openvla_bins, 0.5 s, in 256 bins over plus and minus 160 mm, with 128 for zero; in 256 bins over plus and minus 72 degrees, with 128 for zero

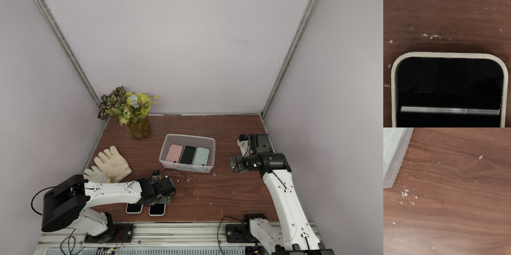R 226 158 742, -7 22 97, 98 -14 10, 93. L -165 342 834, -1 37 93, 100 -1 1, 89. Camera 871, -2 -66 -75

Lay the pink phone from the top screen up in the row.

128 128 128 128 128 128 253 112 99 85 124 122 133 244
